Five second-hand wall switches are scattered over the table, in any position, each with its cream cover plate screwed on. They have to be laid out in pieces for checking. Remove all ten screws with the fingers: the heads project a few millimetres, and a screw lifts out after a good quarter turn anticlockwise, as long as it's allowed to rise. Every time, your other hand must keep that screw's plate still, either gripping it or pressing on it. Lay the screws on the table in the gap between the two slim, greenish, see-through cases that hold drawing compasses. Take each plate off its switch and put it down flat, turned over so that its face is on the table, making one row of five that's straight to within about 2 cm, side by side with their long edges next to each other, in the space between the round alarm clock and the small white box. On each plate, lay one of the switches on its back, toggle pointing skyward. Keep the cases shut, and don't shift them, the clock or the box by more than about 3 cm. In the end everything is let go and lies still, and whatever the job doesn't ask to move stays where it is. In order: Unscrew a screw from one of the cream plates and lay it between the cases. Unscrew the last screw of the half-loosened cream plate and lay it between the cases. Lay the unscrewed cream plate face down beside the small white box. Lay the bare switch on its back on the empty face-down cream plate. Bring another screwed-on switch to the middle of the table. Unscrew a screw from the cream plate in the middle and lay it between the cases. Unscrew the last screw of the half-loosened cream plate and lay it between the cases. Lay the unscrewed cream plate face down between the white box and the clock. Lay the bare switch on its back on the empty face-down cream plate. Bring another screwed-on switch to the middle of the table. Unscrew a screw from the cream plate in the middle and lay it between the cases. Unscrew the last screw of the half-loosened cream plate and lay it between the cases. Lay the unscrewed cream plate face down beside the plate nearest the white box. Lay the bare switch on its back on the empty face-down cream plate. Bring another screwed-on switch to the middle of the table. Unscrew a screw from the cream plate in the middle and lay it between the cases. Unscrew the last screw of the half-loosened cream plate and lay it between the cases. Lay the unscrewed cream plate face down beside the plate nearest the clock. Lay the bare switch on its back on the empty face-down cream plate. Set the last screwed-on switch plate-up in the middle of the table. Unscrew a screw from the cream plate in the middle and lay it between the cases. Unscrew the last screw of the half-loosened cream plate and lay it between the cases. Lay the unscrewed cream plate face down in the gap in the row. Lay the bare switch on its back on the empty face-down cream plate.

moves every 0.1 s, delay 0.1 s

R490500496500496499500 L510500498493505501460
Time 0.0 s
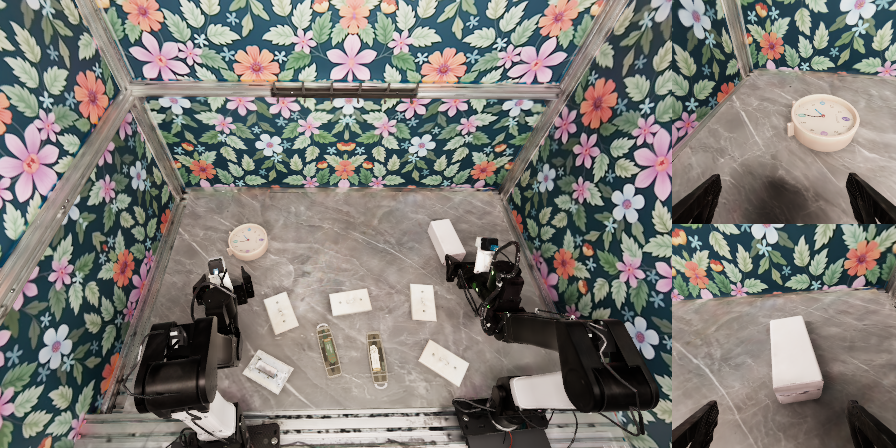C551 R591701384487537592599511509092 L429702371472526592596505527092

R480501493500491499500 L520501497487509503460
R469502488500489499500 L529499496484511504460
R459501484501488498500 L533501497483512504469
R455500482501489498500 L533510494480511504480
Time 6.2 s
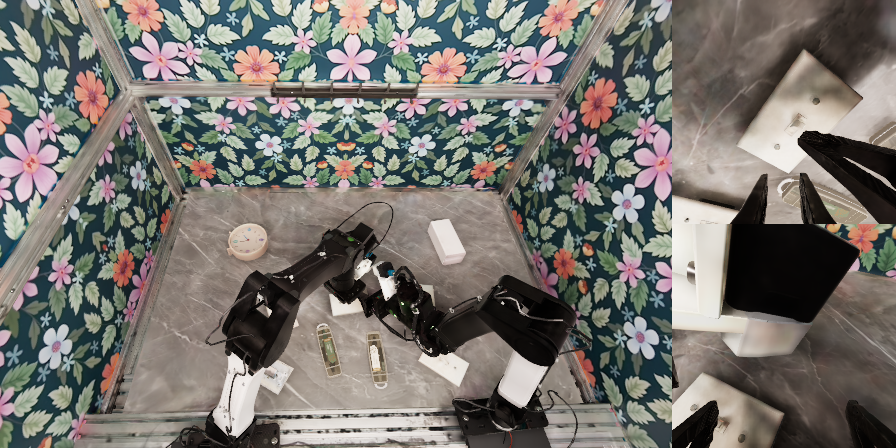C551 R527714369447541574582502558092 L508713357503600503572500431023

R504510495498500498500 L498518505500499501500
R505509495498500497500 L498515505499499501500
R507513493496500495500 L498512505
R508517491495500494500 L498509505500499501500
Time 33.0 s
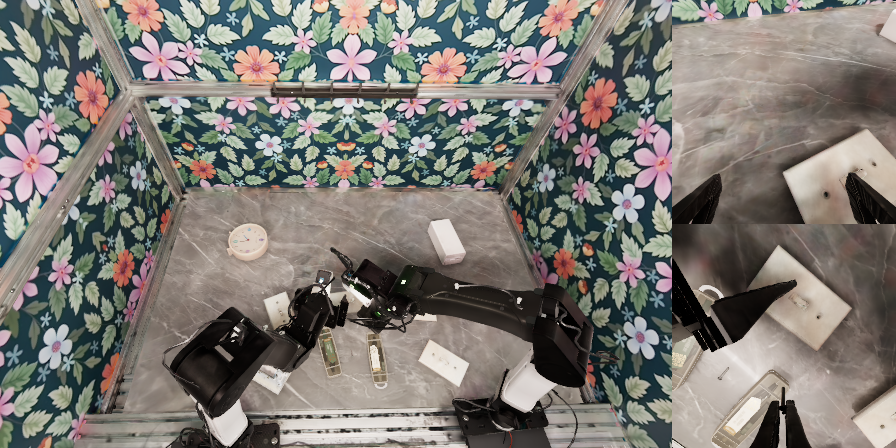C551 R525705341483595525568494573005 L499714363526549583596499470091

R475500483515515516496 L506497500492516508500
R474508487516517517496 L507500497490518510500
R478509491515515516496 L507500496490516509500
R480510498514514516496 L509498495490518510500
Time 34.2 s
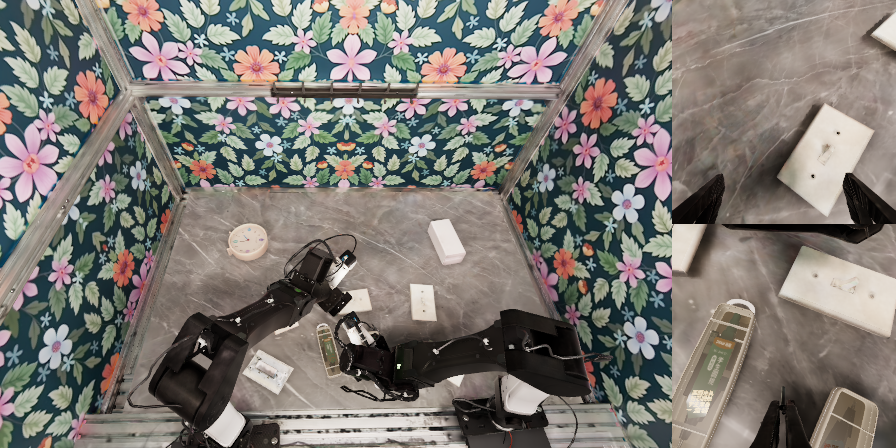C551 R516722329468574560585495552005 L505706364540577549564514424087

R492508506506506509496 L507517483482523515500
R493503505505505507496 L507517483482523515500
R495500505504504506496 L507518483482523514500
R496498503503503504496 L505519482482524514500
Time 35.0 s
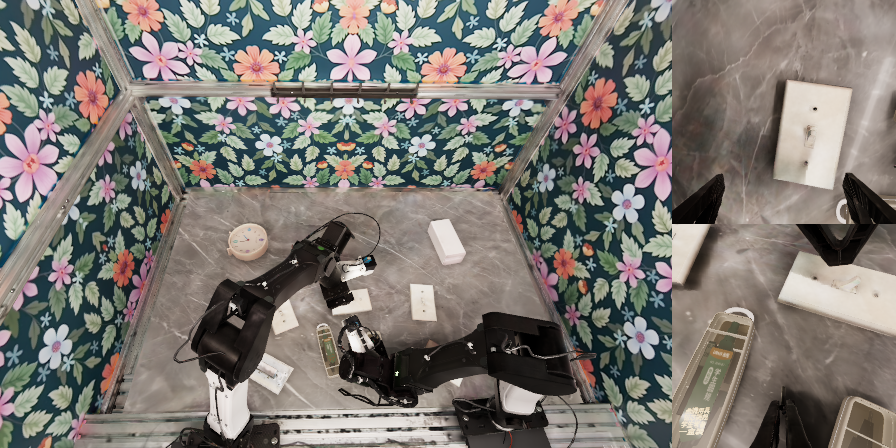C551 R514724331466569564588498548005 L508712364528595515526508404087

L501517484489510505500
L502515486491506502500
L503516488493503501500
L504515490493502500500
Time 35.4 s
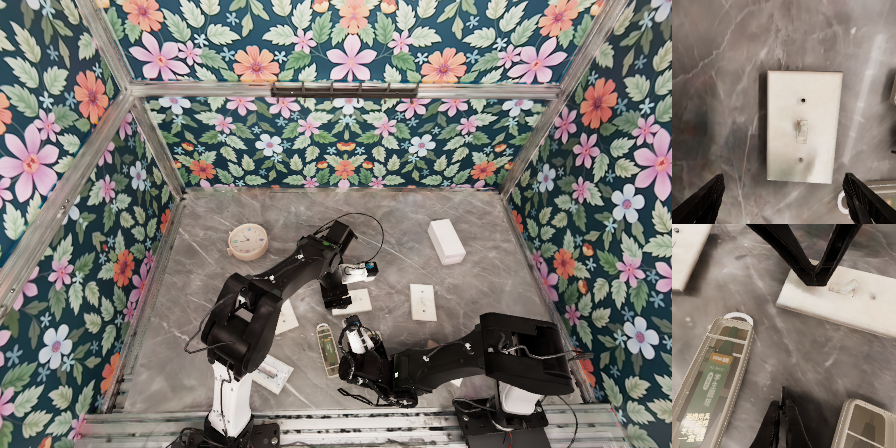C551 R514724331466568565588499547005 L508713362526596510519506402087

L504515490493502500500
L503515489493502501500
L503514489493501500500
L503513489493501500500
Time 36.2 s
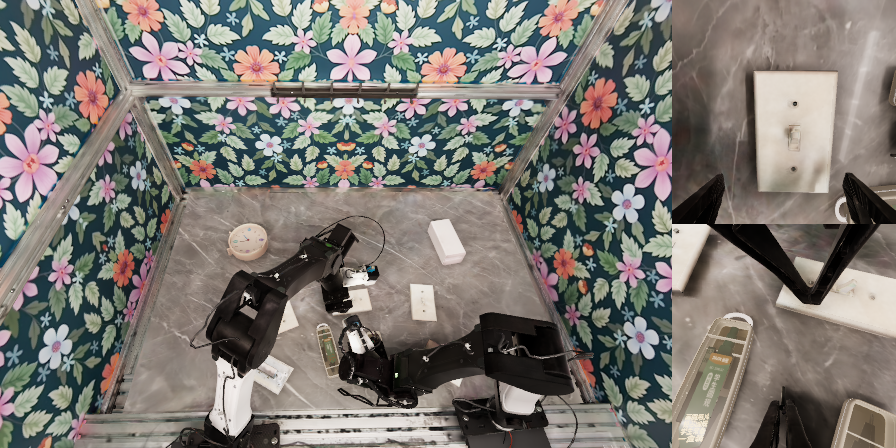C551 R514724331466568565588499547005 L508717361525597506517502401087

L500500497
hold
hold
hold
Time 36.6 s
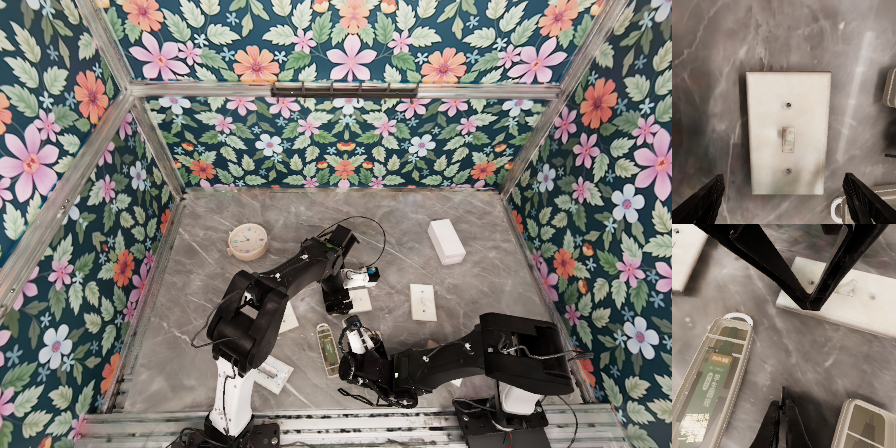C551 R514724331466568565588499547005 L509717360526597505517500401087

hold
hold
R500500499500500500514 L501506502
R500499499500500500505 L502512503
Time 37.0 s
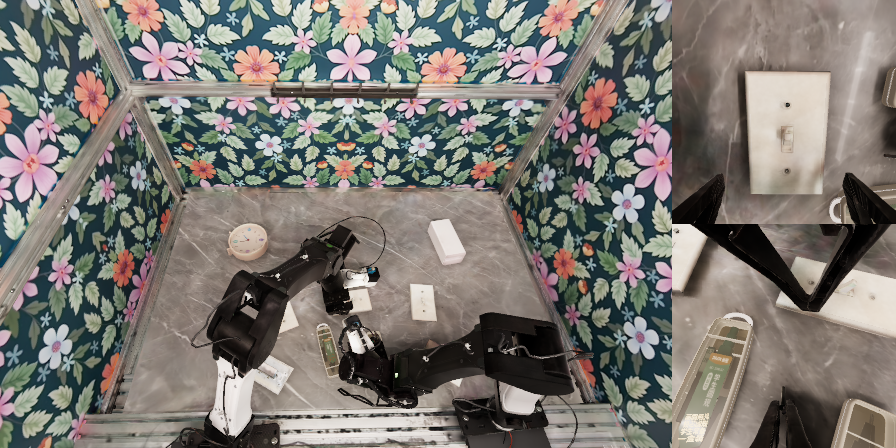C551 R514724331466568565588499547007 L509717360525597504517500402087

R500499500500500500509 L502519503
R500498500 L503524503
R500498501 L502520503
R501498500 L503515503
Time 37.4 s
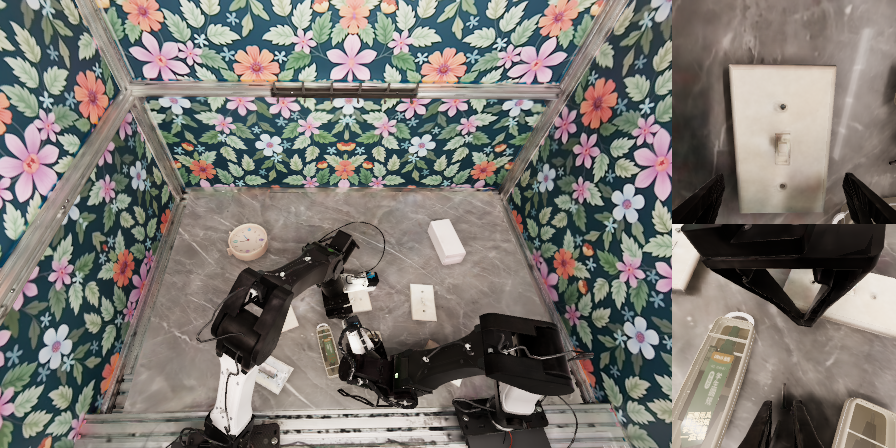C551 R514724331466568565588499547015 L508723358524597502517498402087

R500498501 L502506504503501499500
R501498501 L502501504503501499500
R500498501 L502499505503501499500
R500498501 L501499504
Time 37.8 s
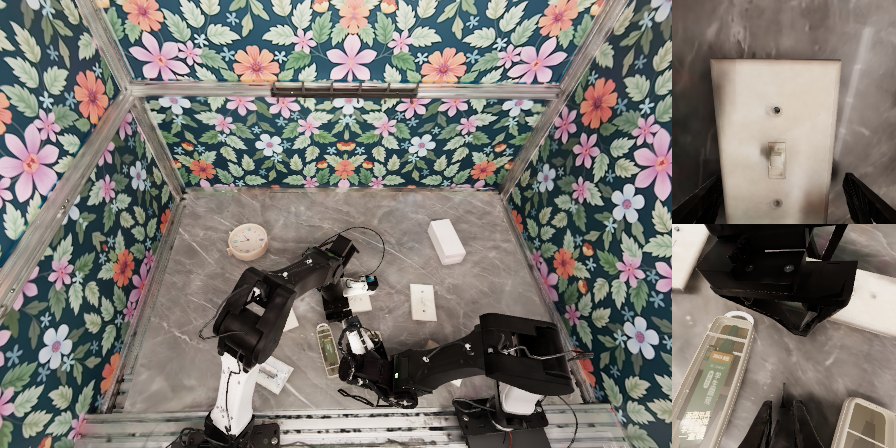C551 R514724331466568565588498547015 L508726358525597502517498402087

R500497501 L501499504
R499497501 L501498504
R499497501 L502498505
R499497501 L502498505
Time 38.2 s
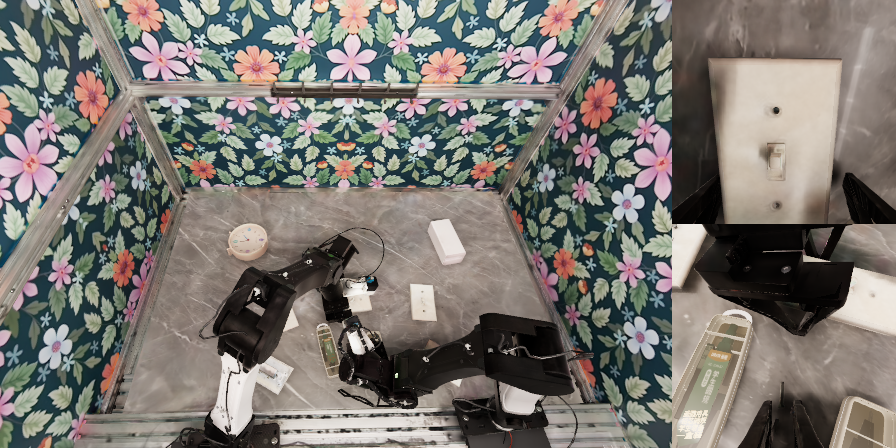C551 R515724331467568565588498547015 L508726358525597502517498402087

R499497501 L501498504502500499487
R498497500 L501498503502500499487
R499488500 L500498502501500500460
R499479500500499503500 L500498501501500500460
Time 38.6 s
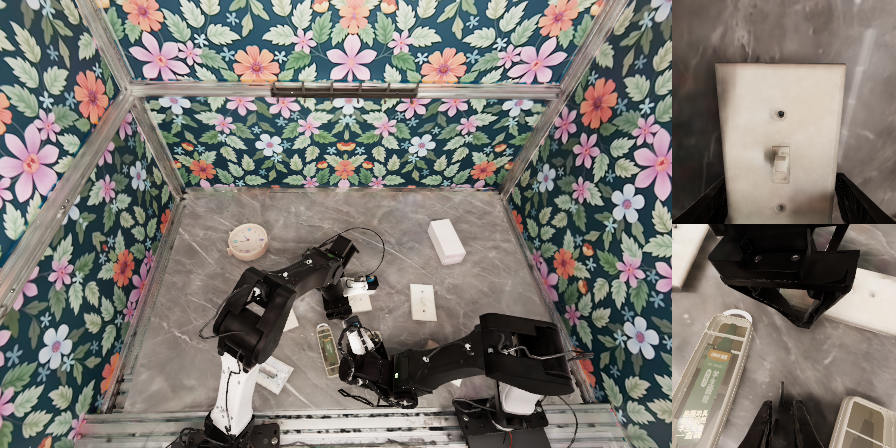C551 R515724331467568565588498547015 L509726359525597504517499401071

R502467502499497511500 L500489502500500500460
R504461503498494517500 L500480502500500500460
R510463504497491521500 L502470502499499495460
R509465504497488523500 L504461502498497491490
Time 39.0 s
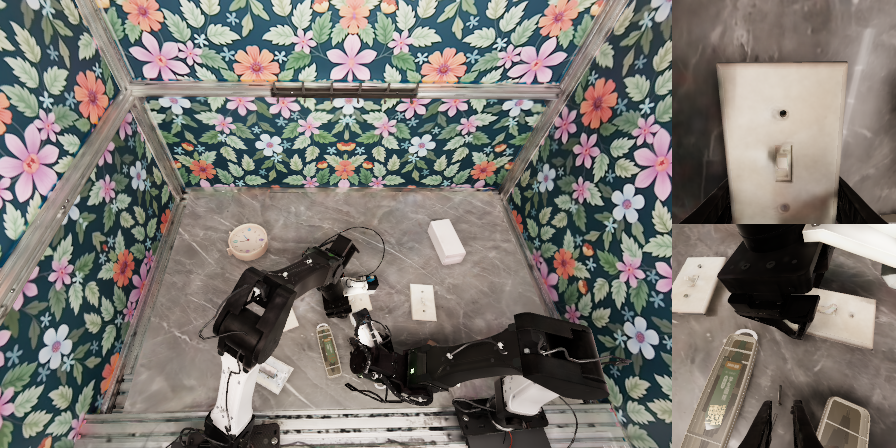C551 R517714332458564565587508548015 L509725358525597503517498402066

R507464503498486525540 L508456498496495484490
R505462501498485526540 L510453497494493478490
R503459501498484527540 L512454493492491475490
R503458500499484527538 L513457489491491474490
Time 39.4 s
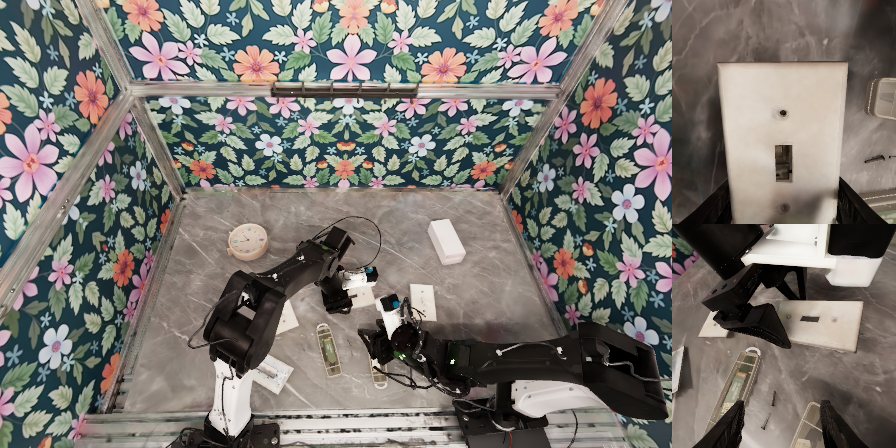C551 R525703335440553560580530553059 L511716358537593500520493402066

R504459499499483527528 L515461484489491474490
R505460496499482527509 L517462484489491473490
R506459496500481527500 L518461486490491472490
R505457494500481527500 L518460487491491471490
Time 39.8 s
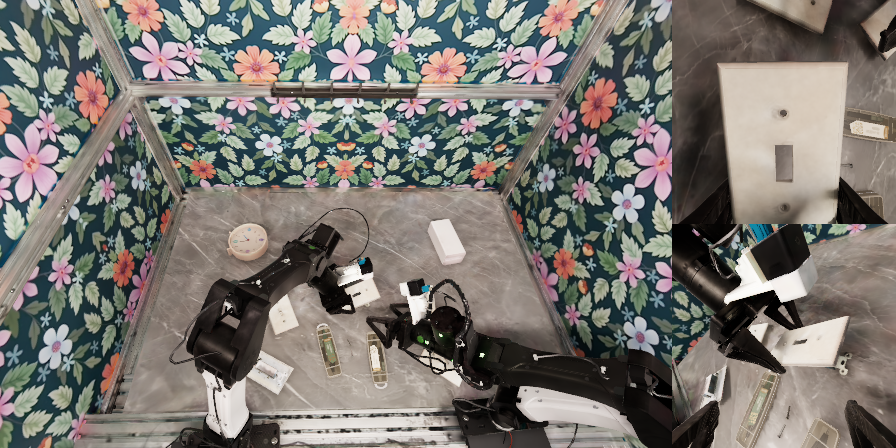C551 R531691340423534554563552557091 L514706352559581494525475407066

R505456493500480528500 L518458489491491471490
R506454492500480528500 L519456490492491471490
R507453492500480528500 L519455491492491470490
R506450491501479529500 L518455491492491470490
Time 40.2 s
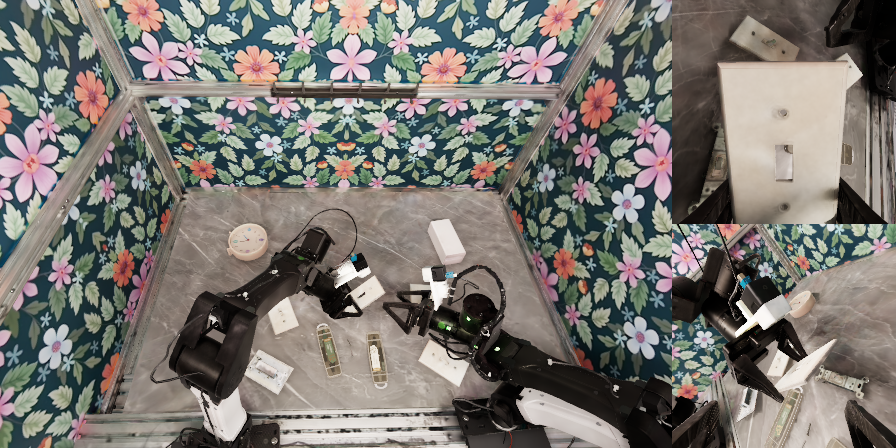C551 R537680344413514547543567561091 L518699346577564494526460412066

R501448491502479529500 L518454493493491470490
R497449492503479529500 L518452494493492470490
R491459491503482525500 L518451495494492470490
R488463489505485521500 L519449494495492470490
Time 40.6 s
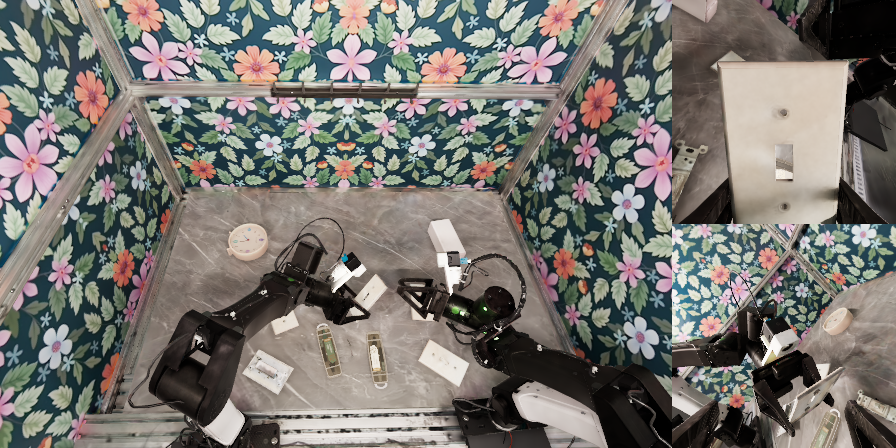C551 R538671346407495538520577561091 L521693342589546497525446420066

R491466488508490516500 L518447494496492470490
R495469488510493511500 L519446493497494471490
R497476491508495507500 L515450497500496476490
R498483493506496505500 L512452499502496478490
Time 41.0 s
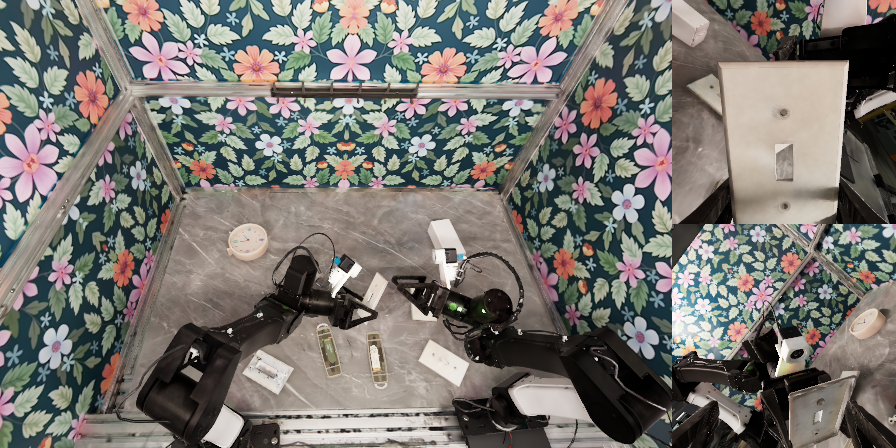C551 R536666345407482531506578562091 L526685338597523502518431429066

R497488494505496503500 L509456498502496481490
R497490494505496503500 L507462497502496483490
R497493496504497501500 L506467499502495485490
R498497498 L504470501503495487490
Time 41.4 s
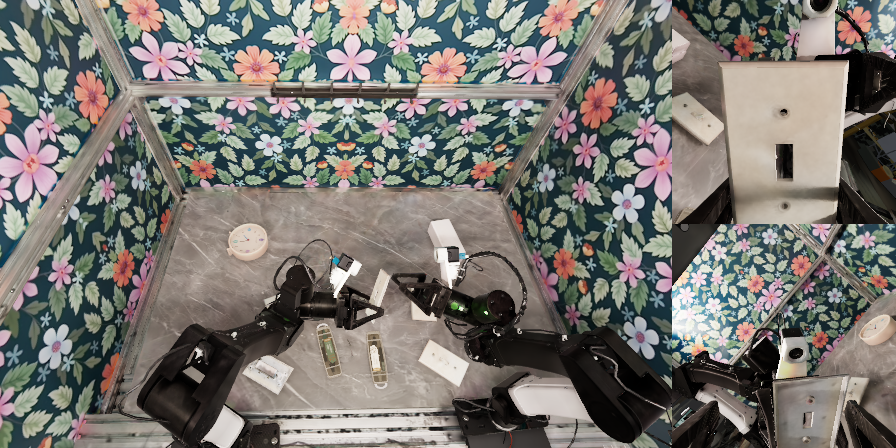C551 R535663344406479528502576565091 L528678336599511504510428432066

L504474501502494486490
L504476501501493485490
L504478501499493484490
L502479503500493485490
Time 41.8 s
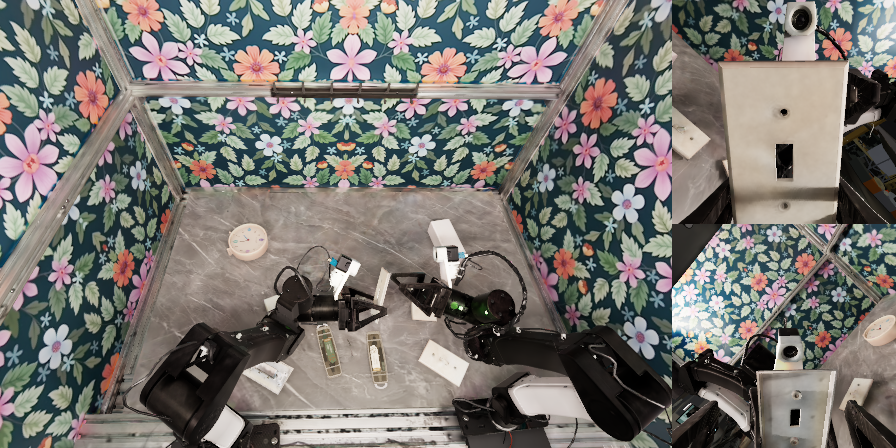C551 R535663343406478526501575566091 L530675334600501507505425434066

L500479504502494488490
L499481505503495491490
L499483504504496493490
L499488504503497495490
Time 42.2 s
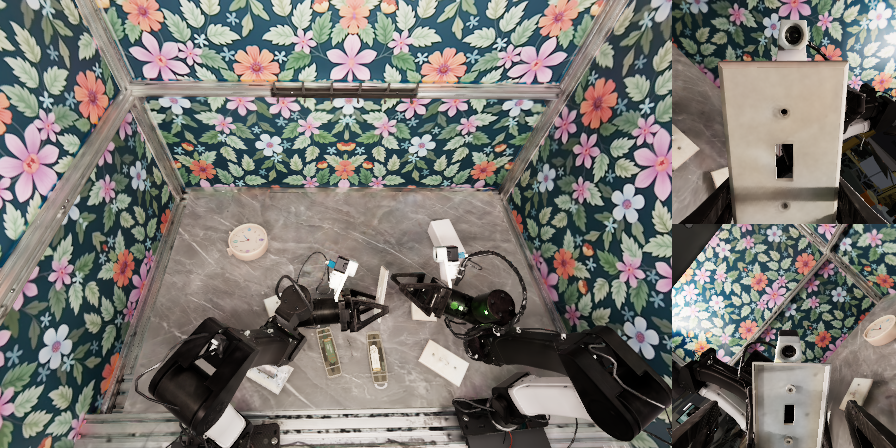C551 R535663343406478526501575566091 L530672335599493510501424435066

L499490503503497496490
L500493503502498497490
L500496502
hold
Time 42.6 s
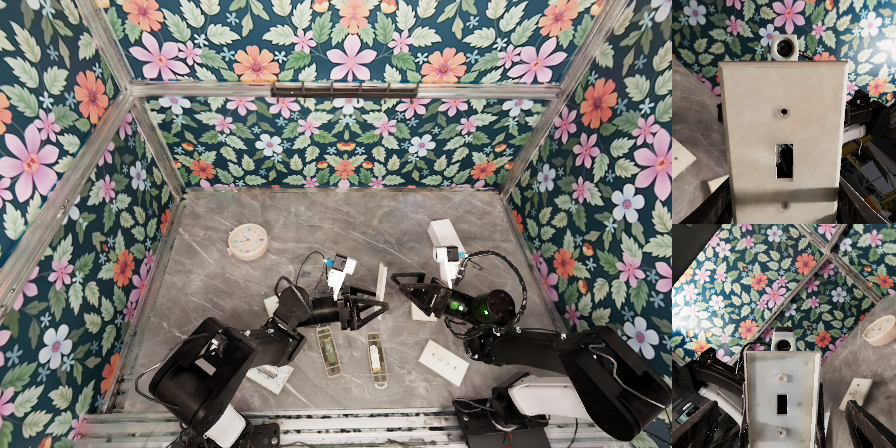C551 R535663343406478526501575566091 L530669335599489512500425434066

hold
hold
hold
hold
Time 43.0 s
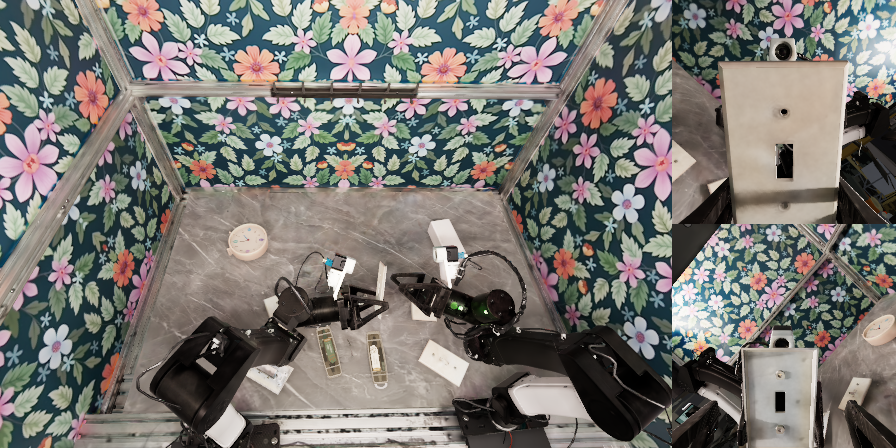C551 R535663343406478526501575566091 L530669335599489512500425434066

hold
R497498502500500501500
R494496504
R490495506499500502500
R489497508
R492501507
R494501507
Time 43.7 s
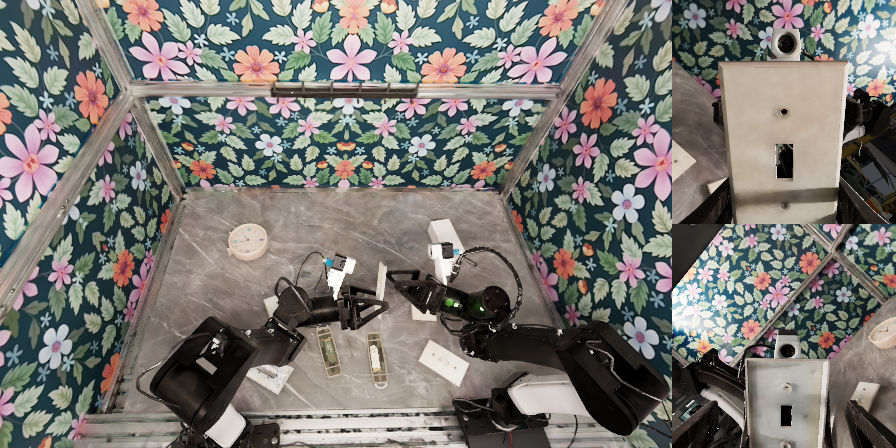C551 R532661344406477524499574567091 L530669335599489512500425434066

R494501507498501501500
R492501507
R492501506
R492500505499501502500
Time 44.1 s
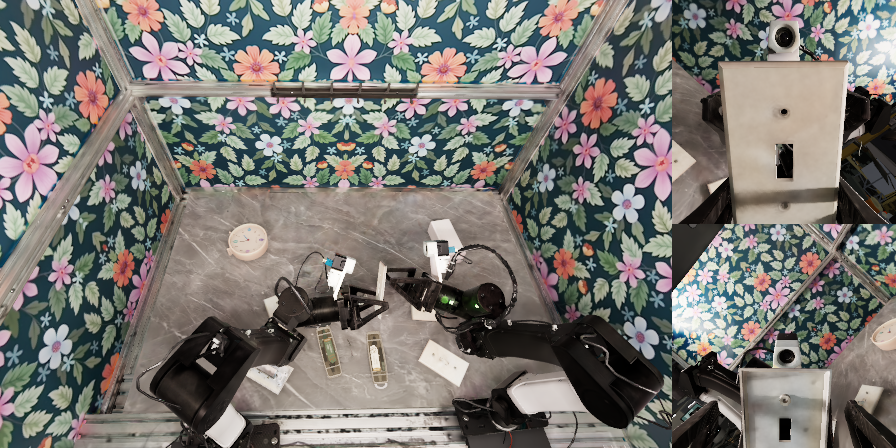C551 R529660345406476524498575566091 L530669335599489513500425434066

R495501505
R497503504
R499500502
hold
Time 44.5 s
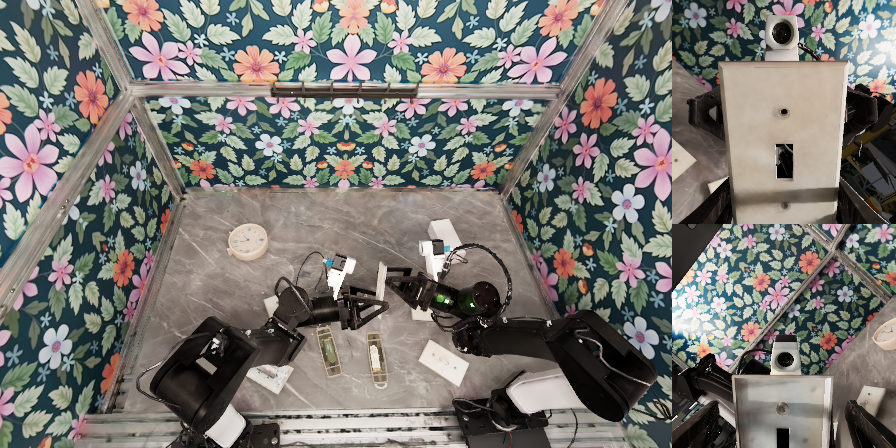C551 R528661346406476525498576566091 L530669336599489513500425434066

hold
R501499502
R501499502
hold
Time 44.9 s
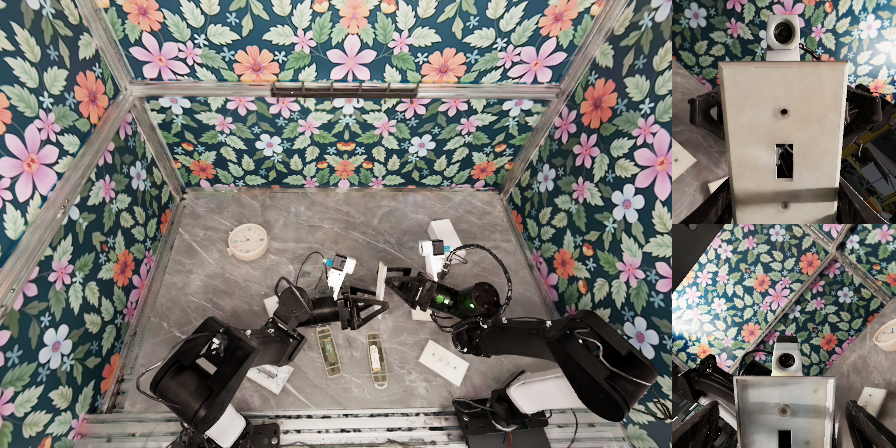C551 R527660346406476525498575566091 L530669336599489513500425434066

hold
hold
hold
R500501500499500500483
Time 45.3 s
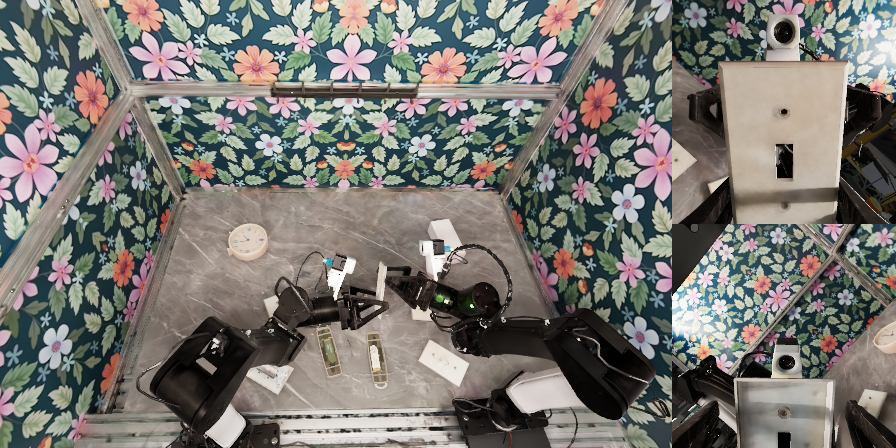C551 R528660346407475525498575566091 L530669336599489513500425434066

R500502500499500500483
R500502500499500500460
R500501500499500500460
R500501499499500500460
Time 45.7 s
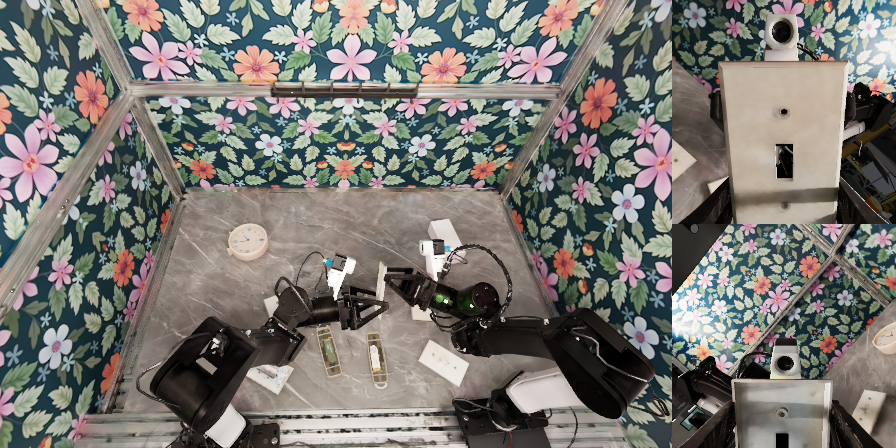C551 R528660346407475526498575566066 L530669335599489512500425434066

R500501499499500500460
R500501499499500500460
hold
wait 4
L499500500500500500514
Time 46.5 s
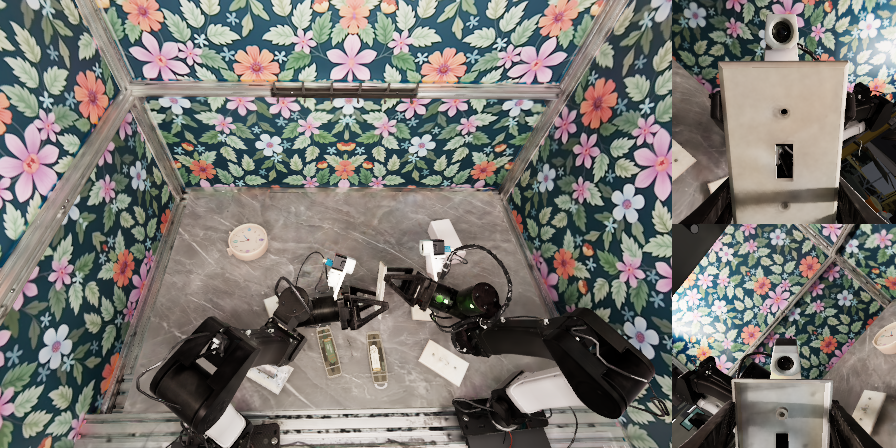C551 R528660346407475526498575566066 L530669335599489512500425434066

hold
L498500500501500500520
L497500500501500500508
R510503499500500498490 L489501499
